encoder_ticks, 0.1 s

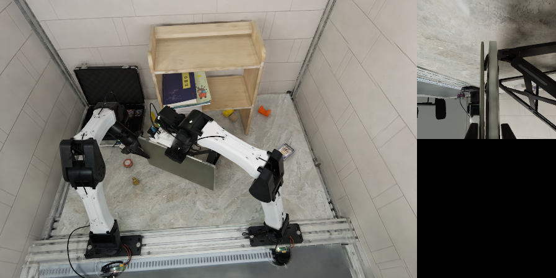R joints 54 110 118 -76 -3 -8, 250 54 235, 18 32 -93, -89 46 -1, 16. L joints -3 117 98 -90 40 -59, 316 176 143, -30 -63 -72, 89 -46 3, 19. Camera -182 -38 956, 56 -4 -83, -7 -100 0
2661,3303,3388,1184,2014,1958,16,2009,3376,3162,1024,2505,1382,19

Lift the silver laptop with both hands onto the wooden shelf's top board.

2621,3316,3331,1223,1954,1938,0,1998,3440,3169,1025,2491,1359,0
